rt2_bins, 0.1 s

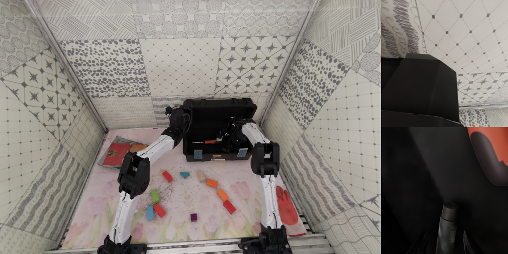R 495 -246 30, 2 29 -96, 89 -44 -12, 42. L 610 -11 307, 93 -36 5, -6 0 100, 4. Camera -87 15 859, 69 -2 -72, -4 -100 -1

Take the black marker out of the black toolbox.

0 128 128 127 128 128 128 140 128 128 128 128 128 128 254
